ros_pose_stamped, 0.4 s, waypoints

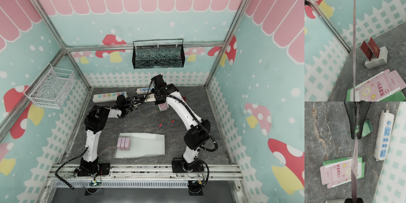R 382 -109 251, 50 25 -83, 82 18 54, 4. L 442 -40 143, 18 -98 3, -79 -17 -59, 2. Camera -152 -93 922, 60 0 -80, -3 -100 -2
right_pose: {position: {x: 0.3822, y: -0.1090, z: 0.2507}, orientation: {x: 0.583, y: 0.759, z: 0.261, w: 0.126}}
right_gripper: {position: 0.0035}
left_pose: {position: {x: 0.4425, y: -0.0399, z: 0.1429}, orientation: {x: 0.371, y: -0.588, z: 0.667, w: 0.269}}
left_gripper: {position: 0.0020}

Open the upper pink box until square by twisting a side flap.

right_pose: {position: {x: 0.3784, y: -0.1101, z: 0.2479}, orientation: {x: 0.630, y: 0.719, z: 0.274, w: 0.105}}
right_gripper: {position: 0.0009}
left_pose: {position: {x: 0.4424, y: -0.0397, z: 0.1435}, orientation: {x: 0.371, y: -0.585, z: 0.669, w: 0.271}}
left_gripper: {position: 0.0006}
